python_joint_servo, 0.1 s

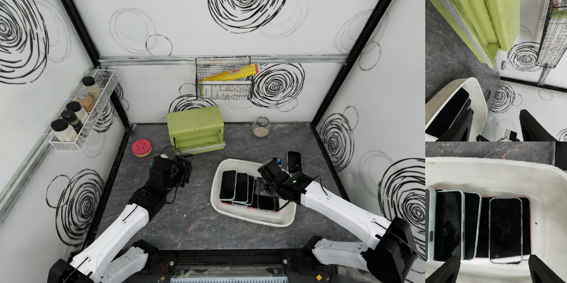R joints 38 71 52 -49 18 45, 248 -173 134, 48 -1 -88, -16 -98 -8, 80. L joints -25 55 38 -4 4 -89, 310 142 236, 81 -47 -36, 32 -18 93, 52. Camera -126 64 887, 64 -1 -77, -2 -100 0
right.servo_j([0.665, 1.233, 0.913, -0.848, 0.307, 0.781])
right.gripper.move(0.080)
left.servo_j([-0.435, 0.966, 0.664, -0.069, 0.075, -1.549])
left.gripper.move(0.052)

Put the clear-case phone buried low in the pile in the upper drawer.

right.servo_j([0.692, 1.244, 0.840, -0.805, 0.375, 0.791])
right.gripper.move(0.094)
left.servo_j([-0.437, 0.968, 0.669, -0.062, 0.074, -1.551])
